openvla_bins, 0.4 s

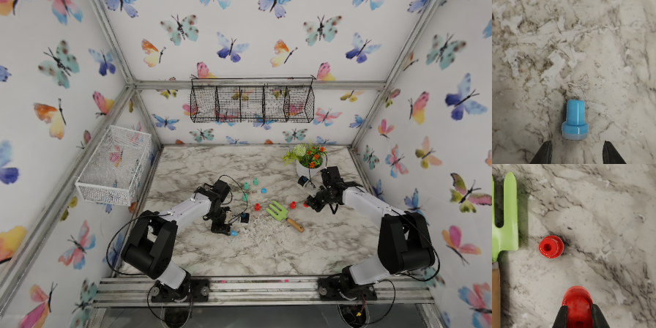R 279 168 916, -30 34 89, 70 -56 44, 17. L -73 268 855, 32 66 68, -8 73 -67, 42. Camera 887, 1 -64 -77

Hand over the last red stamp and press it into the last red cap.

128 132 129 127 128 127 0 128 131 128 128 130 131 116
